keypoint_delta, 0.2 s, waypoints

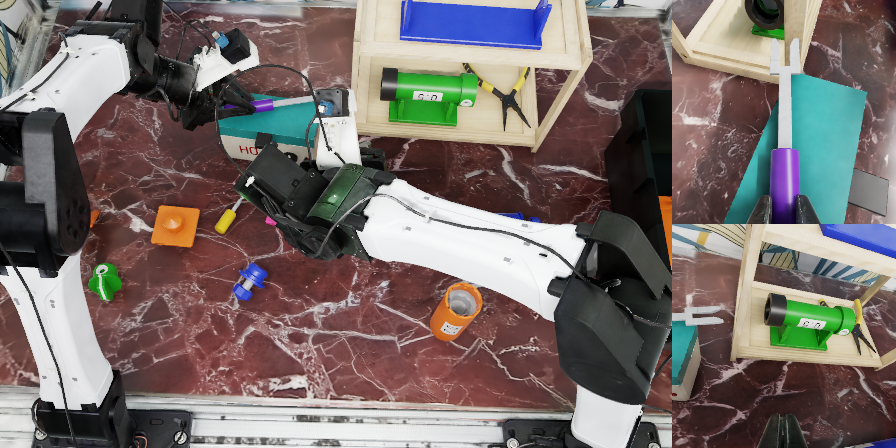R 40 646 390, 30 47 83, 94 -31 -16, 0. L -127 712 507, 77 63 14, 18 -1 -98, 16. Camera 822, 1 91 41, 100 -1 0

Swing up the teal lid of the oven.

R434528497483490508485497508 L499500500498499515504499483
